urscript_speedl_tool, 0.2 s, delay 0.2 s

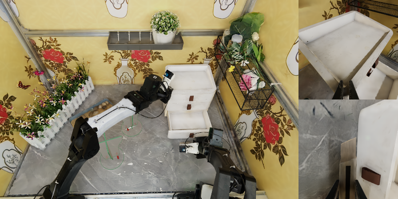R 238 848 407, -24 79 56, -4 -59 81, 25. L 113 643 610, 66 39 64, 70 0 -72, 8. Camera 894, 0 76 64, 100 -1 0

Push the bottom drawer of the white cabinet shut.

speedl(in_tool([-0.001, 0.005, -0.003, -0.02, -0.01, -0.02]), a=5) # right
rq_move(255) # right
speedl(in_tool([0.000, 0.000, 0.000, 0.00, 0.00, 0.00]), a=5) # left
rq_move(231) # left
